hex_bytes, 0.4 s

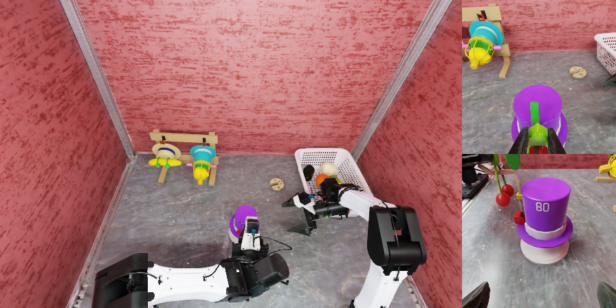R 217 756 417, -93 36 -3, -4 -1 100, 90. L 65 690 337, 2 26 97, 100 3 -3, 15. Camera 888, 1 72 69, 100 -2 0

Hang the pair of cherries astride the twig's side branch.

800800800800800800000804800804800800800FFF
